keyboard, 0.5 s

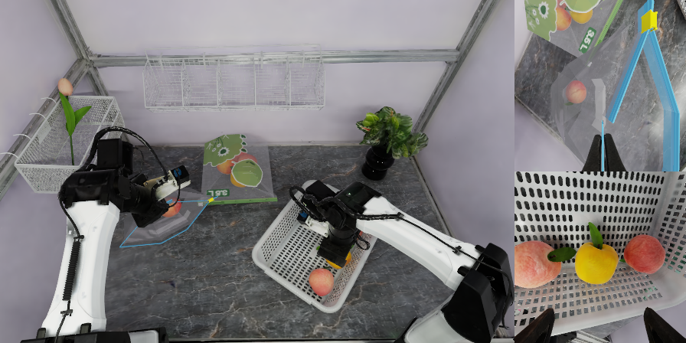R 218 725 356, 20 97 16, 52 -25 82, 85. L -232 604 400, 20 87 44, 53 28 -80, 1. Camera 872, 0 77 64, 100 0 0

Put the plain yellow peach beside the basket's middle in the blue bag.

R> d1 f12 w16 k6 e21 j4 L> x1
